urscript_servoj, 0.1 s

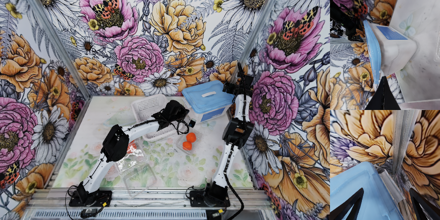R joints -23 144 143 -32 -15 -2, 638 -535 211, 85 -9 -51, -18 -98 -12, 94. L joints -48 138 117 -1 2 90, 454 -215 173, 60 -71 -38, -24 29 -93, 0. Camera -123 -68 867, 64 -1 -76, 0 -100 1
servoj([-0.4091, 2.5103, 2.4917, -0.5584, -0.2613, -0.0332]) # right
rq_move(1) # right
servoj([-0.8376, 2.4051, 2.0351, -0.0168, 0.0334, 1.5734]) # left
rq_move(255) # left

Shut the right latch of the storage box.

servoj([-0.4064, 2.5136, 2.4932, -0.5483, -0.2665, -0.0280]) # right
rq_move(0) # right
